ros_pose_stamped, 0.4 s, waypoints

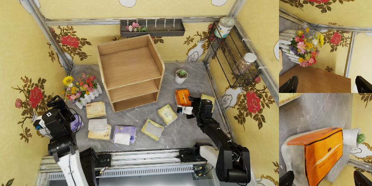R 308 -304 98, 79 14 -60, 61 -6 79, 88. L 225 400 333, 86 37 -36, 33 14 93, 89. Camera -107 47 977, 51 -3 -86, -5 -100 0
right_pose: {position: {x: 0.3082, y: -0.3039, z: 0.0977}, orientation: {x: 0.631, y: 0.633, z: 0.366, w: 0.259}}
right_gripper: {position: 0.0880}
left_pose: {position: {x: 0.2248, y: 0.4002, z: 0.3332}, orientation: {x: 0.453, y: 0.688, z: 0.473, w: 0.313}}
left_gripper: {position: 0.0886}

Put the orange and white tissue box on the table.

right_pose: {position: {x: 0.2814, y: -0.3098, z: 0.1786}, orientation: {x: 0.653, y: 0.646, z: 0.321, w: 0.232}}
right_gripper: {position: 0.0888}
left_pose: {position: {x: 0.2255, y: 0.3993, z: 0.3337}, orientation: {x: 0.453, y: 0.687, z: 0.474, w: 0.313}}
left_gripper: {position: 0.0888}
